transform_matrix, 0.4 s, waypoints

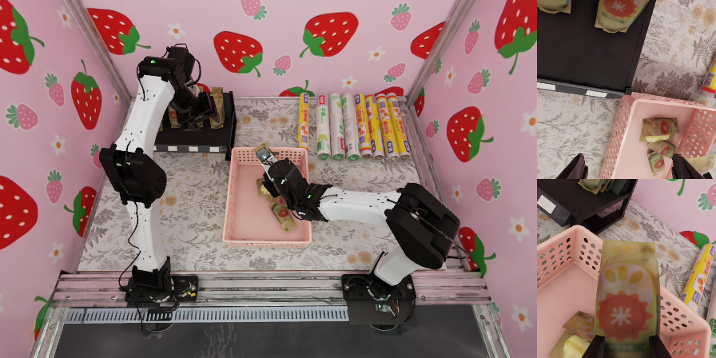R 324 -14 143, 84 29 -46, 47 -81 35, 31. L 434 184 218, 19 -29 -94, 22 -92 33, 63. Camera -167 -3 889, 51 1 -86, -1 -100 -1
right matrix: 0.272 0.473 0.838 0.324 0.509 -0.810 0.292 -0.014 0.817 0.347 -0.461 0.143; gripper: 0.031
left matrix: 0.957 0.221 0.190 0.434 0.270 -0.918 -0.292 0.184 0.110 0.331 -0.937 0.218; gripper: 0.063

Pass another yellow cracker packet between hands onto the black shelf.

right matrix: 0.134 0.399 0.907 0.349 0.500 -0.817 0.286 0.035 0.855 0.415 -0.310 0.163; gripper: 0.029
left matrix: 0.942 0.308 0.131 0.407 0.335 -0.864 -0.376 0.147 -0.002 0.398 -0.917 0.231; gripper: 0.064
